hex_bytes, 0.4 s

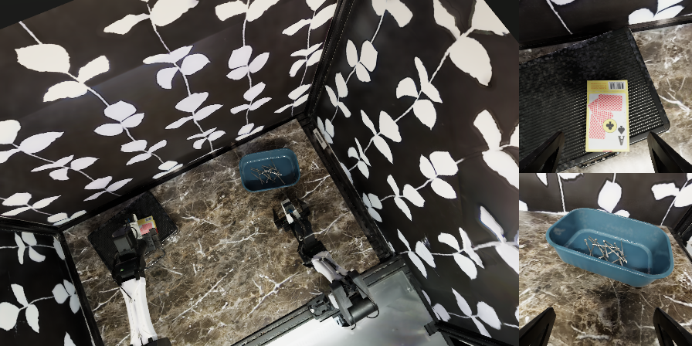R 113 1330 215, -39 43 82, 88 -10 47, 94. L -420 1271 96, -16 86 49, 95 1 30, 86. Camera 1415, 1 97 25, 100 -1 0

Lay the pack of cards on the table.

8008008008008008000208048148437EF7D2806170
